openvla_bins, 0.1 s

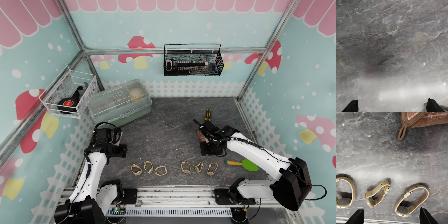R 219 225 773, -4 53 85, 100 -3 7, 56. L -279 221 803, 4 25 97, 100 7 -6, 71. Camera 861, 0 -64 -77

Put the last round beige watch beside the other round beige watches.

149 125 133 131 129 129 188 128 128 128 128 128 128 202
